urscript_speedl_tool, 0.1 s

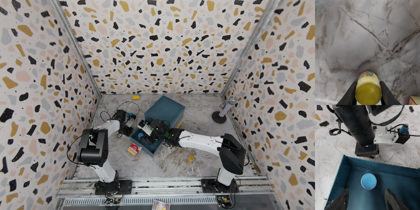R -75 729 375, -71 61 35, 44 0 90, 52. L -195 863 464, 18 94 29, 87 -1 -50, 35. Camera 885, 1 77 64, 100 -1 0

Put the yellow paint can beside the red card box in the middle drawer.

speedl(in_tool([-0.153, -0.007, -0.218, -0.01, -0.42, 0.00]), a=5) # right
rq_move(112) # right
speedl(in_tool([0.068, 0.110, -0.266, -0.38, -0.05, 0.99]), a=5) # left
rq_move(255) # left
